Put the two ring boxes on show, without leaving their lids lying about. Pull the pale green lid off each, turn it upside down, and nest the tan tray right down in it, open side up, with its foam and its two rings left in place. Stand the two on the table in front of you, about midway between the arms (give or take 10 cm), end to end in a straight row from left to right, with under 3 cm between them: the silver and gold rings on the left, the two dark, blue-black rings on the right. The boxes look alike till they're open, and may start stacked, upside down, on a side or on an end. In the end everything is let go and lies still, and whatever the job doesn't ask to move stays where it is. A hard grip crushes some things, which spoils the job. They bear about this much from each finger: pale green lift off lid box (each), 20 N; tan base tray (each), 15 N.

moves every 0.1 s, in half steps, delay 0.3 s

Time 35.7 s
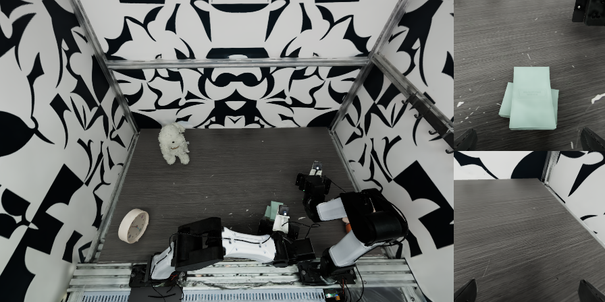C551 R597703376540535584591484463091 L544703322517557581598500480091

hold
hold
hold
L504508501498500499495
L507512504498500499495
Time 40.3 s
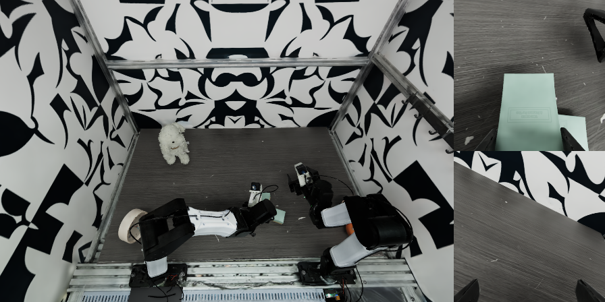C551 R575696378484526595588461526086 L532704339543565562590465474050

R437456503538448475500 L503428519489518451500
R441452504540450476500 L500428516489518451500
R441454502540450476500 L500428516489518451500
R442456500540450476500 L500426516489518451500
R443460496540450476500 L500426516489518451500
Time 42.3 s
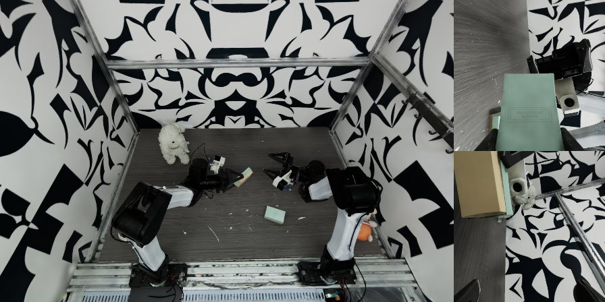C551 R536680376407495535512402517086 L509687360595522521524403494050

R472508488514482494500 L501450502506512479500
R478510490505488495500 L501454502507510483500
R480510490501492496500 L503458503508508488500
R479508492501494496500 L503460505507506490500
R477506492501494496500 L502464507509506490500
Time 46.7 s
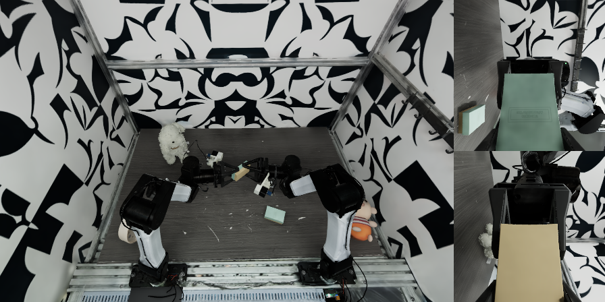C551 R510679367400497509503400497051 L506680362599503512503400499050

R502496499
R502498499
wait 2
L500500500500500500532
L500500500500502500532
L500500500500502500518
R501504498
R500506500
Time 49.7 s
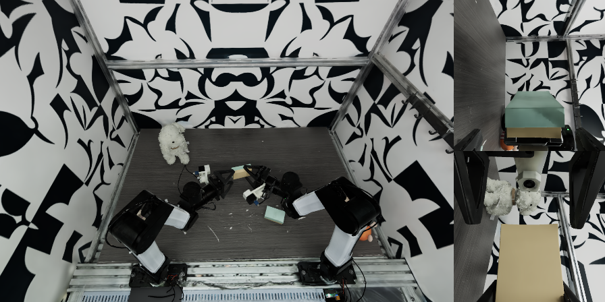C551 R512679366415499553499400496050 L501681359580500560502400497082

R498496499 L499494498
R498496499
hold
R500496500
R500496500
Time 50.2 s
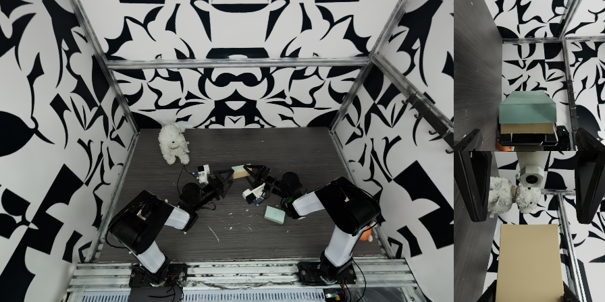C551 R512679366416499554499400496050 L501680359579498561500400496082

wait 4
L510502501499502502495
L518504503497502503495
L526504505497502503495
L528504512497502503495
L527504516499500504495
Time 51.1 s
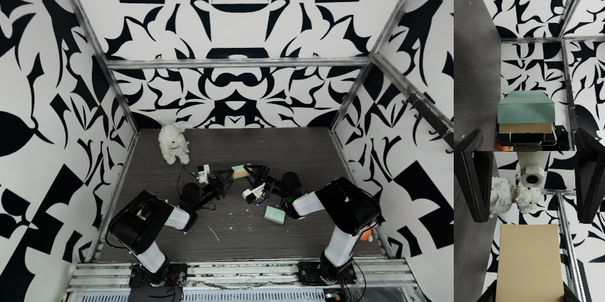C551 R512679366416498554499400496050 L501679358580497561499400496079

L524510517497500503495
L521516514496500505495
L519516514496500505495
L521512514496498505495
L520512516496498505495
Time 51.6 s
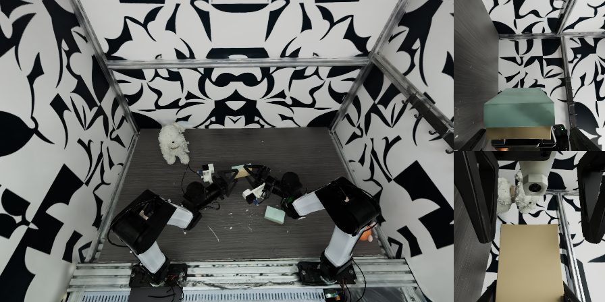C551 R512679366416498554499400495050 L506678358581496559499400495070

L517512515496498505495
L508516515496498505495
L507516512496498505495
L506514510499500504495
L506512510499500504495
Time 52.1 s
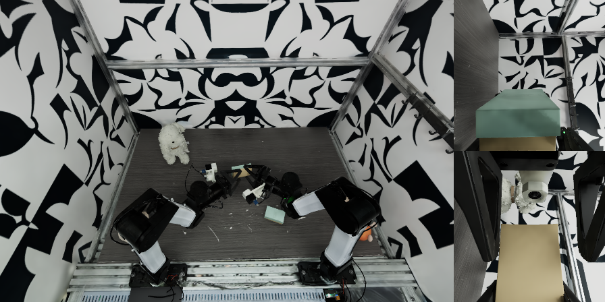C551 R512679366416498554499400495050 L508678359581497559499400496061

L506512510499500504495
L506506508499500502495
L503504505499500502495
L501504502499500502495
L500504500499500502495
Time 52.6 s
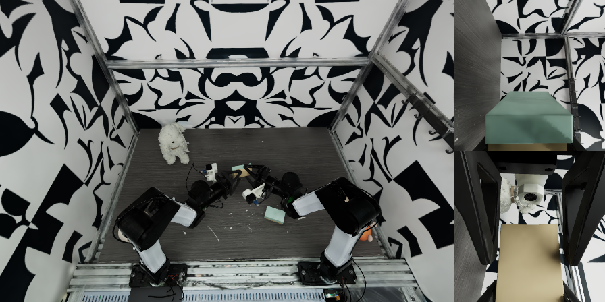C551 R512679366416498554499400495050 L509680360581498559500400497051

hold
hold
hold
R499500502
R499500504 L501502498
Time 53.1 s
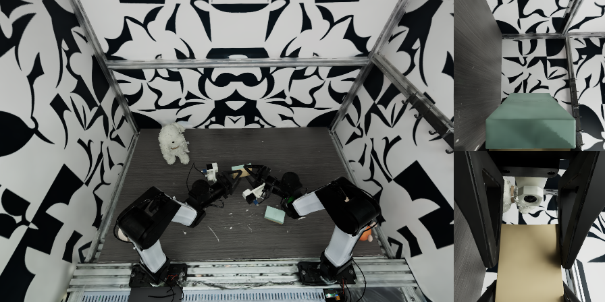C551 R512679366416498554499400495050 L509680360581499559501400497046

R498500506 L502502492
R497500510 L503502488
R497500512 L503502482
R494500513 L504504478
R494500515 L504504472
R494502515 L505506468
R494504515 L501508467
R495506517 L503510466
R507508519 L491510464
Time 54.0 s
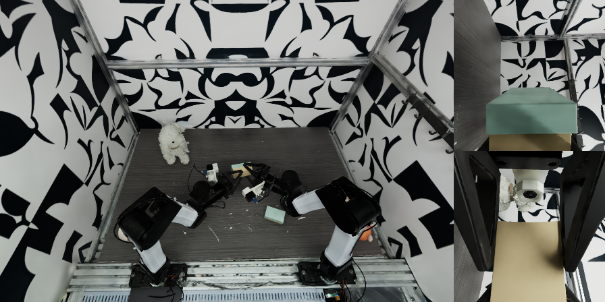C551 R512678368416498555499400495050 L510679360579498561501400496046

R517508519 L481510464496504501500
R539512523496500499500 L460510464497504503500
R556512528494502498500 L445508468499504504500
R554522523482502497500 L449508475508508508500
R540530511470500496500 L461504483515510513500
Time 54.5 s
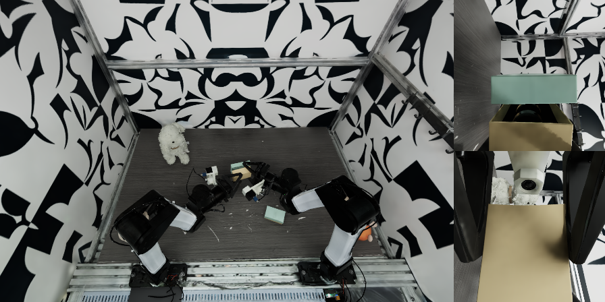C551 R512677369415498553499400495050 L509679356579498561501400496046

R521542500456498494500 L484496483527514516500
R511552497444498493500 L497494482534516520500
R509564498436500490500 L500494484540518521500
R511574499430502489500 L501496488544518523500
R513580497427502488500 L502498492545516523500
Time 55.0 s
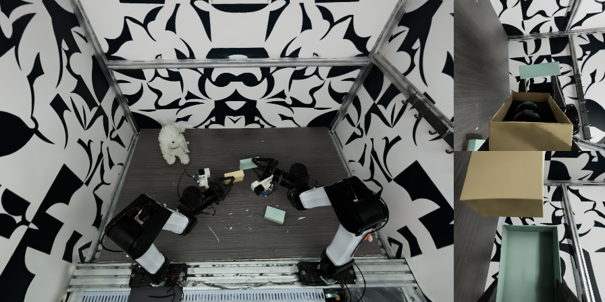C551 R521678374417502556498400501050 L501682354580501560507401493046

R514584494425504487500 L506492493547516524500
R515584492424504489500 L507484496550518520500
R514582485424504489500 L507480498553518519500
R513568483440504492500 L503484497540514513500
R514564481444504493500 L504484493538512513500
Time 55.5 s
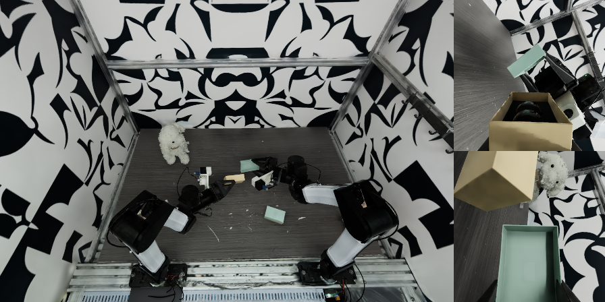C551 R522684376418525552493406534050 L501685354585504553523407471046

R512562480446504493500 L504480493537512510500
R511556484450504494500 L503482497537512510500
R510550486458502494500 L502482499529510506500
R509556482458502494500 L503484497528508506500
R509562482456502494500 L504484495528510506500
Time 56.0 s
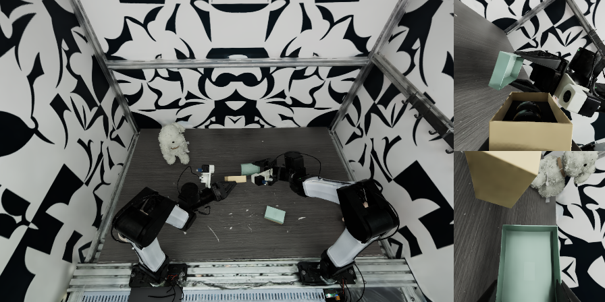C551 R523690376421542545491419558050 L502686354588504547530418452046

R509564482454502495500 L501484496529510506500
R511564482452504495500 L501484498529510506500
R510558480459502497500 L501482496524508503500
R508550479468502497500 L501482496518506501500
R505546481473500499500 L500482494513504497500
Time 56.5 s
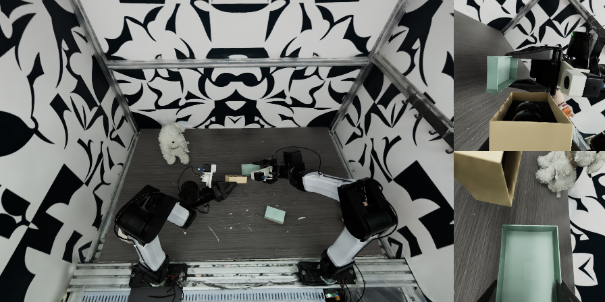C551 R523692377423549541490427568050 L502687355590504544532425442046

R505542483475500499500 L499482496511504497500
R504538485480500498500 L499482496509504496500
R504536485480500498500 L499484496507504496500
R504532487484498500500 L499486498507502498500
R501520490489498501500 L499490498
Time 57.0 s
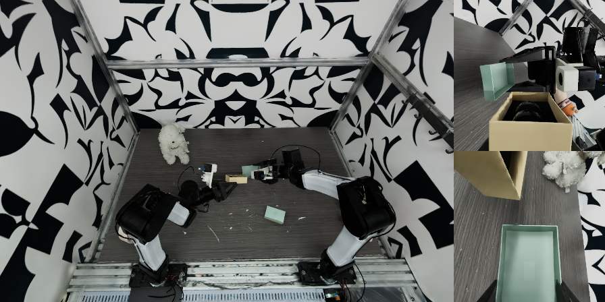C551 R524695376424554537490434575050 L503686355590503543533430436046

R499508496 L501494498
hold
hold
hold
hold
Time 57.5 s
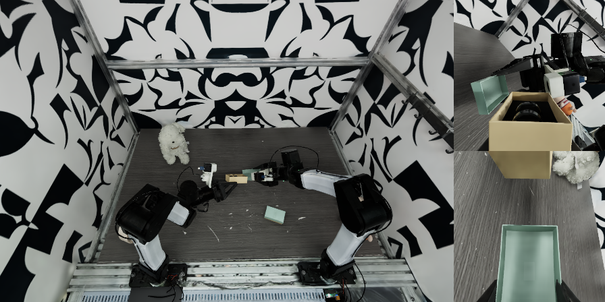C551 R525700375424557532490441580050 L503685354591501541531432433046

R501504502496502499500 L496502505504500501500
R501508504490502497500 L495504511510502503500
R503522505476504495500 L492512521519504507500
R505534505465506492500 L490520528526508509500
R508546500455508491500 L489526532534510514500
R512552493447508489500 L489526532537512515500
R514554485443508490500 L492524529541514516500
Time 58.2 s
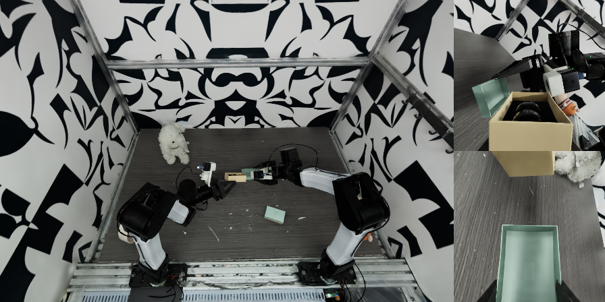C551 R524700376425558530490445583050 L501685357591500541532437430046

R516552480441508490500 L492524527541514516500
R516548471441508490500 L491528526541514518500
R515546467441508490500 L491530526541514518500
R514544466448508492500 L491530526539514517500
R513542468457506492500 L492530523535512516500
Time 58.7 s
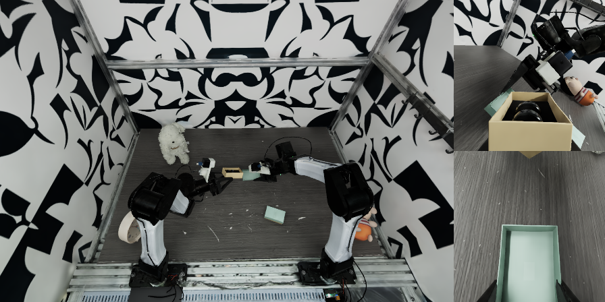C551 R526708379429569516493471595050 L498689365593499536532457416046

R511536468466504495500 L494528515527510514500
R507530475476502495500 L495528511521510512500
R505524481484502498500 L495528509516508511500
R504522485488500499500 L495530511512506510500
R503522488492500500500 L495532511508506508500
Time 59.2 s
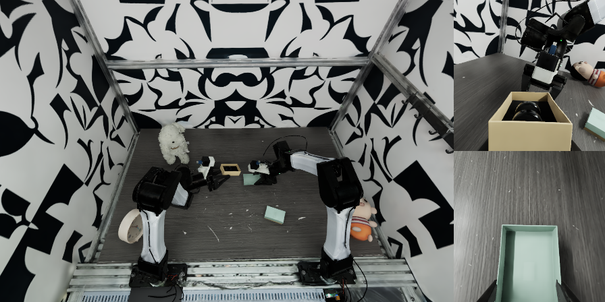C551 R527716377433574502496494600050 L496692371595499530530482406046

R503522488494500500500 L497534512506506508500
R503522490 L497534512504504507500
R503518488 L496532507500504506500
R502518486494498500500 L497528503495502505500
R502516484492498500500 L499526502491502504500
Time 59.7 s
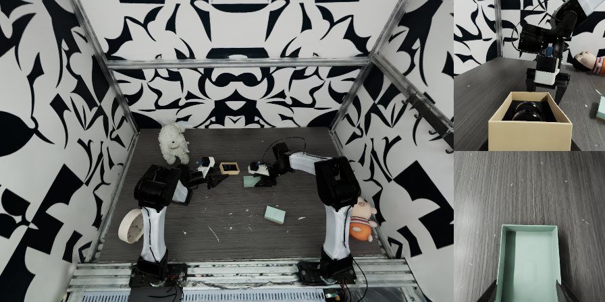C551 R528718377433575499497498600050 L495693374596499527527496404046

R504516485494498500500 L500526500489500503500
R504512487494498498500 L500526500489500503500
R504510487 L500526500489500503500
R502510486 L500524500489500503500
R501510488 L500518500491500502500
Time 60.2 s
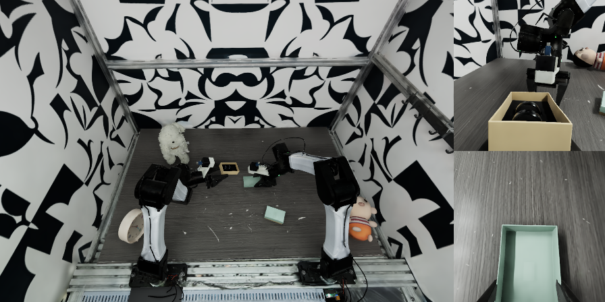C551 R528719377433574499497498600050 L495694374597499526526501403046

R501508488 L500508500
R503506490
R502504494
R501504496
R501504496
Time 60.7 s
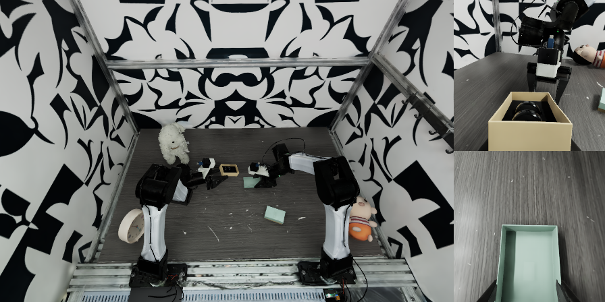C551 R528720376433575498497500600050 L495697374597502526526496403046

R501502496
R501504496
R501502498
R501502498498502499529
R502500501500502500529
R501500502500502500516
R500496506
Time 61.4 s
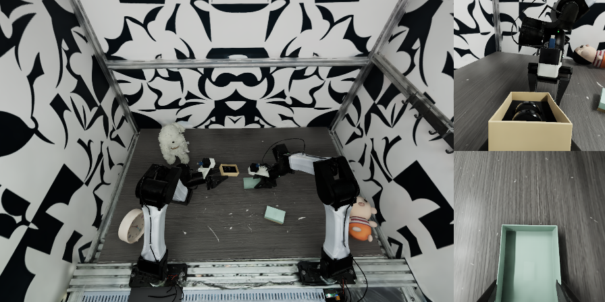C551 R528720375433574497496500600056 L495697374597502526526496403046

R500496506
R500496506
R500496506
R500496506
R500496506
R500496506
R500496506
R498496506
R499496504
R501496504
R501498502
R501498502
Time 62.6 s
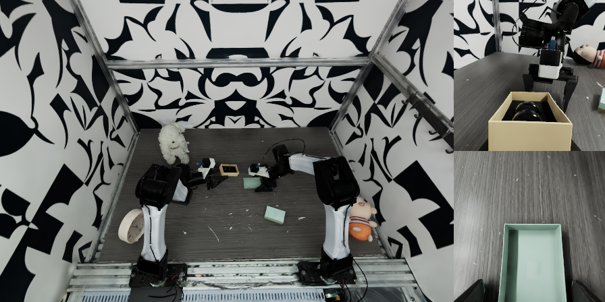C551 R528721375433574497497501600078 L495697374597502526526496403046

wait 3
R498488501
R498478501
R490448506501496504500
R482420512500492508500
R480416511502492509500
R471410506500486516500
R466410497494482521500
R457400498494478528500
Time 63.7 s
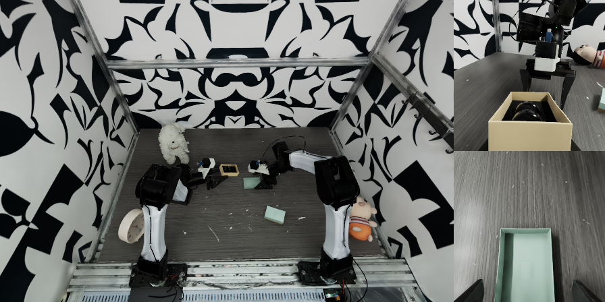C551 R527716377433574497497501600078 L495697374597502526526496403046

R451406497491476533500 L508500502
R452428487485476531500 L515500504
R457448482483478531500 L519500507
R465460478485482525500 L516500509
R467462478487482525500 L525504507
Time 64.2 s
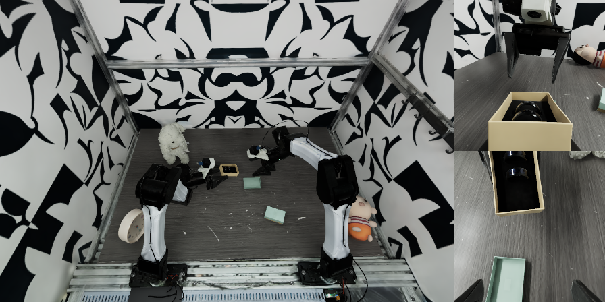C551 R522697383425566494489497599078 L495697374597502526526496403046

R466464482489484524500 L528510510
R465470484489484524500 L530512511
R467476483490486522500 L526514511494496500500
R469480483490486520500 L521514512493496502500
R471480484493488519500 L520512512493496502500
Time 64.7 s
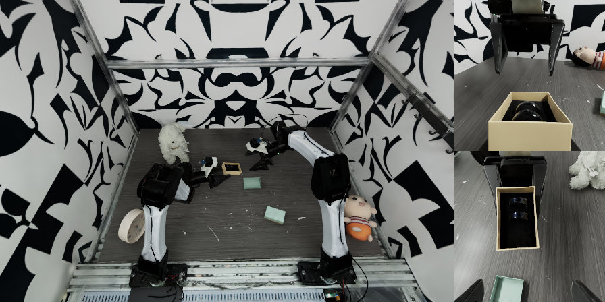C551 R517689384418555486482499598078 L498695375597501524524499403046

R475484485494490515500 L516512511495496503500
R476486483493490517500 L516512511495496503500
R475486487493488519500 L518514509496496501500
R474490489493488517500 L518512509
R477494487494490513500 L514514508
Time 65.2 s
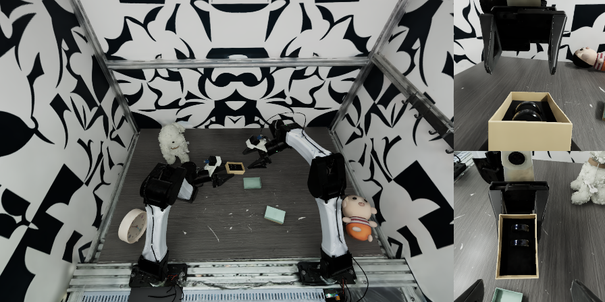C551 R515686384415549481478500598078 L501695376597501524524498403046

R482496483495492511500 L509510507
R485494481495494509500 L504508507
R486494484495494509500 L505508505
R486496484496494507500 L505508505
R487498486495496505500 L505508504
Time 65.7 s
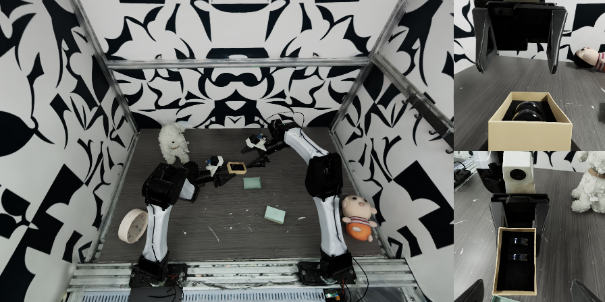C551 R513685385413544479476499597078 L503696376597501524524497403046

R493502490495498503500 L503508503
R497504495 L502506501
R501506498
R502504501
R502504501
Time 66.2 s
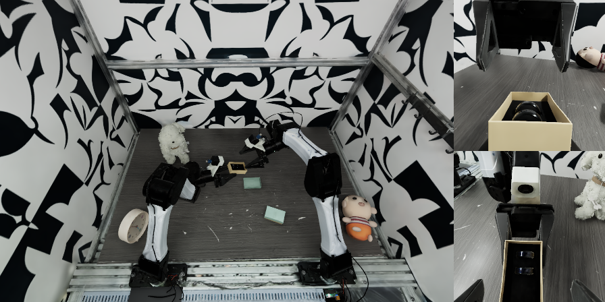C551 R511684383412541476473499596078 L504697377597502526526496403046

hold
hold
hold
hold
hold
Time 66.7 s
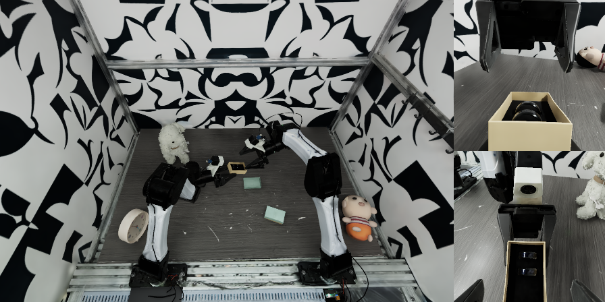C551 R511684382412541475473501596078 L504697377597502526526496404046

R496504499500500500495
R491508495500502500495
R484514491500502500495
R476510489502502501495
R473492492508502502495
R476480497512502503495
R481470503513502504495
R484466506515502504495
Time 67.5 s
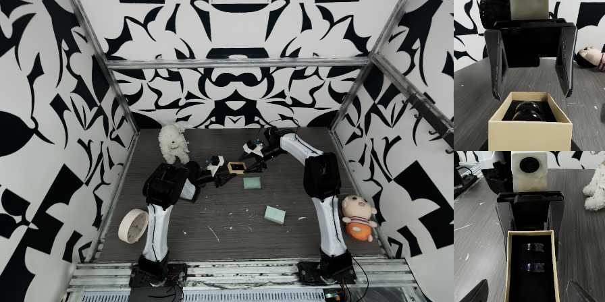C551 R510692380413541474474507596070 L504697377597502526526496404046

R484470504513500504495
R489468503513500504495
R489470503512500503495
R489472501512500503495
R489470501512500503495
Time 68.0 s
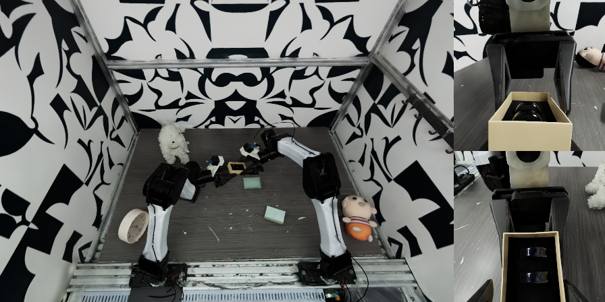C551 R507695379412540474475507597061 L504697377597502526526496404046

R492468500512500501495
R493464502512500501495
R495462503512500501495
R495462503512500501495
R496462501512500501495
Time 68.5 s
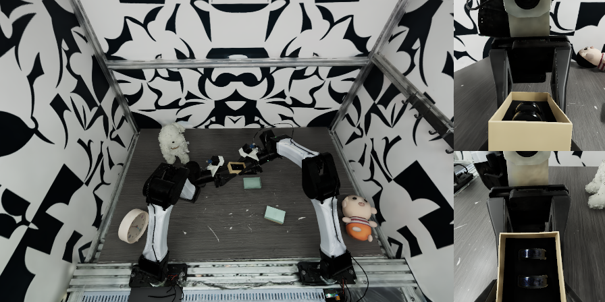C551 R506696379412540475475507597052 L504697377597502526526496404046

R496464501510500501500
R496470501508500502500
R496476501 L499506502
R496480501503498505500 L498508501495500503500
R496480499500498506500 L498510501493500502500
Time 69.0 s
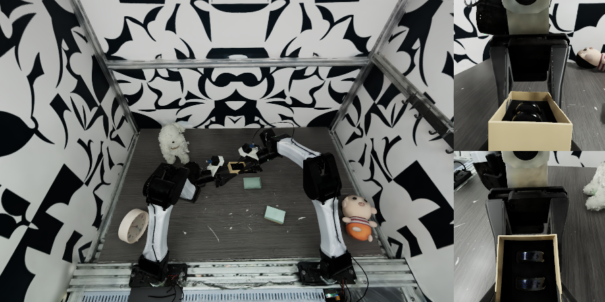C551 R506695379413542476476504597047 L504696377597501526526498403046

R496482499500498506500 L498510499493500502500
R496482499500498506500 L500510500493500502500
R496482499500498506500 L500510500493500502500
R496482501500498506500 L500508500
R496482499500498506500 L500506500
R496484499500498506500 L498506499
R496488499 L498508499
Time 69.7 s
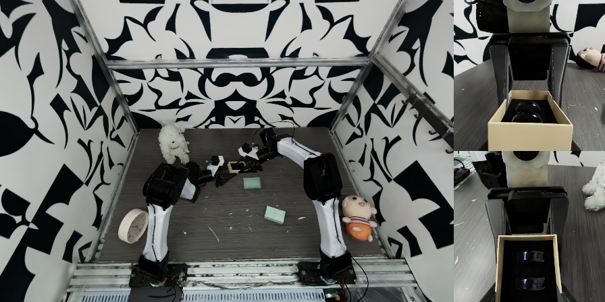C551 R506694379413543477476503597047 L504696377597501526526498403046

R497490497 L498508499
R499492498 L501506498498500501540
R499492498 L501506498499500502540
R501510502 L500496500504500499527
R507540504499504487500 L500486500509498496505
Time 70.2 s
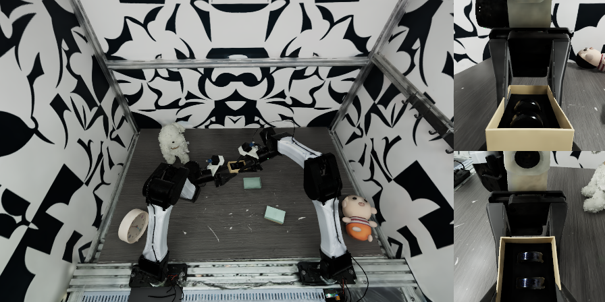C551 R505692379412541476475502597046 L504697377597502526526496403055

R509558505497504482500 L500484500509498496500
R509558505497504482500 L500484500509500496500
R509554505497504482500 L499486502509500496500
R507550504496504484500 L499488502507500498500
R509544505497502489500 L498492501
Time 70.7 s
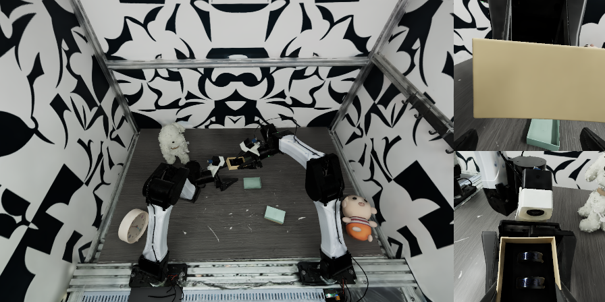C551 R504685379410535476473499596046 L504699377597504525526493404089

R509532505496502493500 L494496500
R521520506500502494500 L477496494
R533510507502502494500 L460494487
R545514504508504486500 L435488482
R551520504513506477500 L420474480
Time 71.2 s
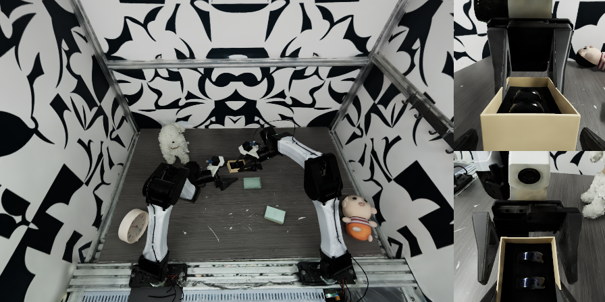C551 R505691379412541476475501597046 L504697377597502526526497403089

R543514504512506479500 L443464482505504497500
R539502501522508475500 L461456483507506498500
R539490503529510471500 L473460484504508499500
R544488506537514465500 L471464484502508499500
R545488517542516462500 L466466488501506498500
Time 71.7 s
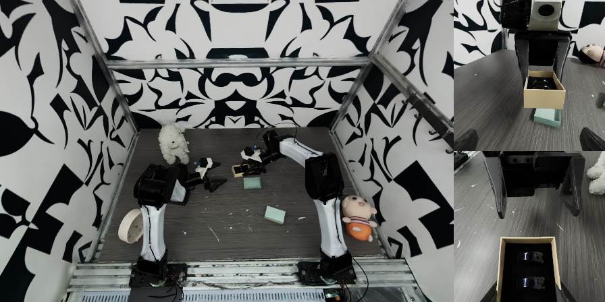C551 R511700379417551478476503597046 L491698376595503530530495405089

R552492523542520462500 L463472490498506499500
R553496525540524461500 L464470486498506499500
R553494527540526461500 L470468488498506499500
R550490529541526466500 L477472487496506499500
R535480531534520476500 L486480490494506500500
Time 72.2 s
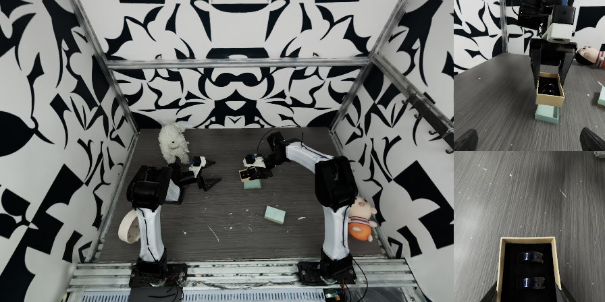C551 R520704376431572493482493598046 L485693375596502529529497404089

R524482532529516485500 L489484489494506500500
R516486532524512490500 L488486490494506500500
R512492522521510493500 L488486492494504500500
R509486519518510497500 L488486492494504500500
R505476520517508499500 L492486492494504498500
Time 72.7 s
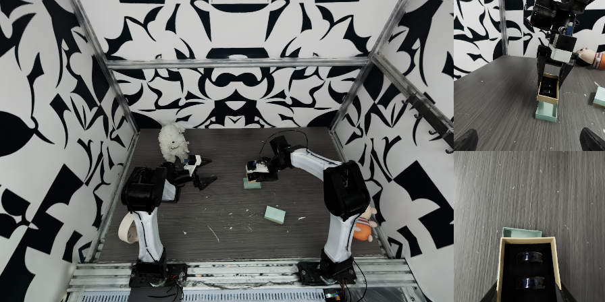C551 R528708377446584510489482598046 L481690374596501527527499404089

R500472523516506502500 L490484491494504498500
R496472522515504504500 L488484492
R495478517513504504500 L485482494
R496478515513504504500 L488480492
R496474515512504503500 L492480492
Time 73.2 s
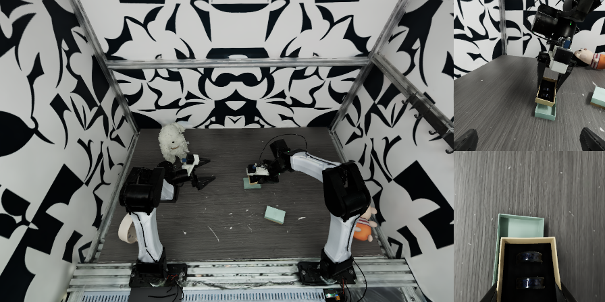C551 R530712377451586514491479597046 L479690374596501527527497404089

R496472515512502503500 L496482493
R496470515512502503500 L498486493
R496470515509502505500 L498486493
R496470513509502505500 L497490495
R497472512509502505500 L499496498
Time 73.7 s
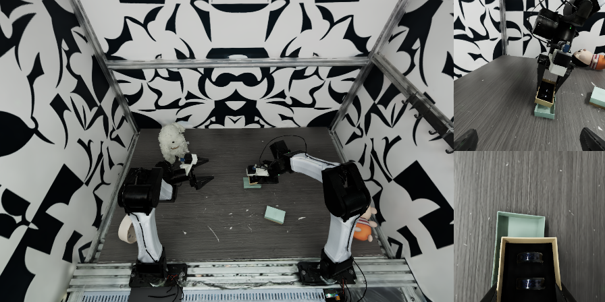C551 R531713377451586515491478597046 L478689374596501527527497404089

R497474512507502504500
R498484508 L500504500
R499496502
hold
hold
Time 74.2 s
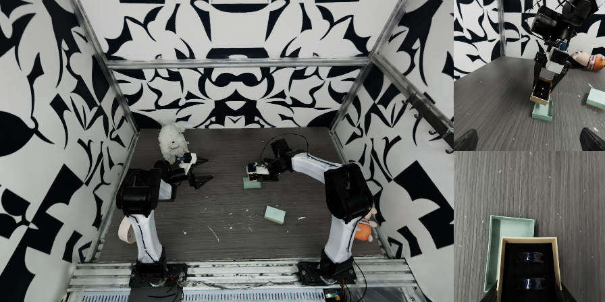C551 R530710379450584519492473596046 L477687373597501526526496403089

hold
R494510498
R490518497501498504500
R485526496501496504500
R482534491498494506500
R484530489496494505500
R486528490496496505500
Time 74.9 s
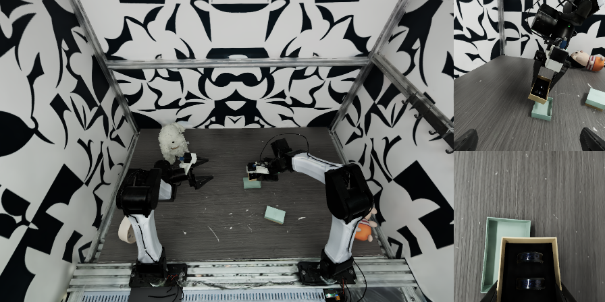C551 R530710380449583521493472596046 L477687373597501525525495403089

R491528489495496503500
R493528488493496502500
R493524488493496502500
R493526488491496502500
R495524488492498500500
